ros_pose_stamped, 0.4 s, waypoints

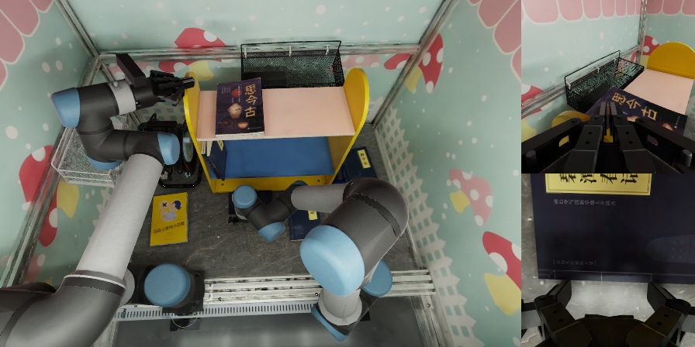R 252 73 7, 3 0 -100, 2 -100 0, 85. L 466 212 553, 56 -77 -29, -81 -59 -1, 4. Camera -103 46 1075, 48 -3 -88, -4 -100 1
right_pose: {position: {x: 0.2520, y: 0.0730, z: 0.0070}, orientation: {x: -1.000, y: -0.011, z: -0.017, w: 0.000}}
right_gripper: {position: 0.0847}
left_pose: {position: {x: 0.4657, y: 0.2115, z: 0.5535}, orientation: {x: 0.714, y: -0.370, z: 0.532, w: 0.266}}
left_gripper: {position: 0.0039}

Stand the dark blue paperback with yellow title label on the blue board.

right_pose: {position: {x: 0.2531, y: 0.0731, z: 0.0142}, orientation: {x: -0.998, y: -0.028, z: -0.046, w: -0.009}}
right_gripper: {position: 0.0850}
left_pose: {position: {x: 0.4677, y: 0.2115, z: 0.5466}, orientation: {x: 0.719, y: -0.367, z: 0.525, w: 0.269}}
left_gripper: {position: 0.0038}
